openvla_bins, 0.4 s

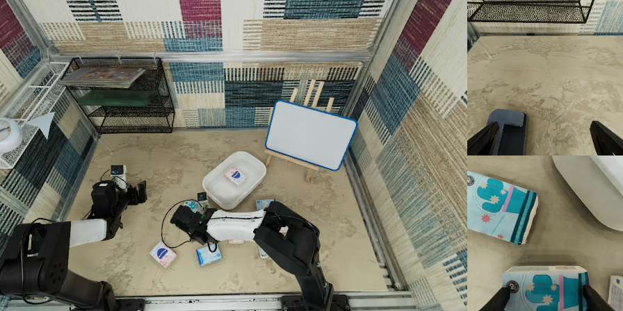R -92 248 899, -4 16 99, 99 -14 6, 63. L -378 104 934, -1 -42 91, 100 -1 1, 93. Camera 886, -1 -62 -78

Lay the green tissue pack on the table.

129 128 128 127 128 127 60 128 128 128 128 128 128 254
